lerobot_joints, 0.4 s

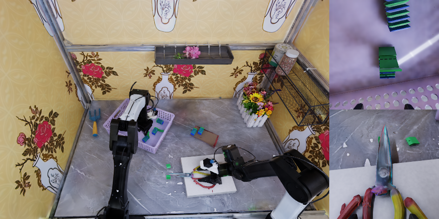R joints 29 101 31 19 -52 -43, 222 -40 41, -2 87 -50, 100 1 -1, 50. L joints -6 137 125 -86 0 30, 429 260 86, -13 3 -99, -58 -81 5, 41. Camera -147 113 910, 67 3 -74, 4 -100 0
{"right_j1.pos": 28.9, "right_j2.pos": 100.6, "right_j3.pos": 30.7, "right_j4.pos": 18.9, "right_j5.pos": -51.7, "right_j6.pos": -42.8, "right_grip.pos": 54, "left_j1.pos": -5.9, "left_j2.pos": 136.6, "left_j3.pos": 124.8, "left_j4.pos": -86.0, "left_j5.pos": -0.1, "left_j6.pos": 29.9, "left_grip.pos": 45}

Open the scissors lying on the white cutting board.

{"right_j1.pos": 28.9, "right_j2.pos": 100.6, "right_j3.pos": 30.7, "right_j4.pos": 18.9, "right_j5.pos": -51.7, "right_j6.pos": -42.8, "right_grip.pos": 55, "left_j1.pos": -5.5, "left_j2.pos": 136.3, "left_j3.pos": 124.4, "left_j4.pos": -87.0, "left_j5.pos": 0.0, "left_j6.pos": 30.8, "left_grip.pos": 45}
